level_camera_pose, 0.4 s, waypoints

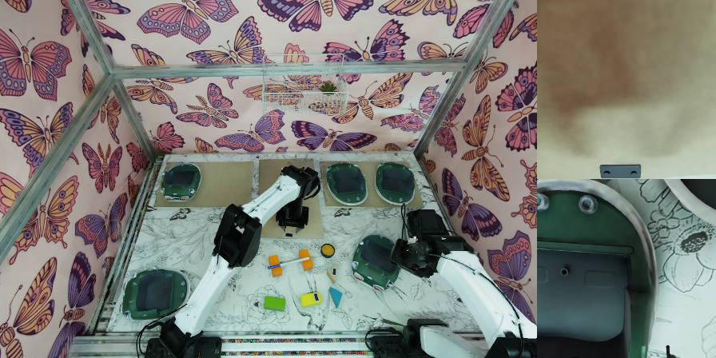R 377 794 333, 7 95 29, 87 8 -48, 44. L 62 850 474, -1 99 -11, 99 0 -15, 37. Camera 883, -1 77 63, 100 2 0
R594698333507595529587508452044 L515712368499599489599500485037

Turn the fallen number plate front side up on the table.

R594696330520589540582506444044 L514715367497598483599500485038
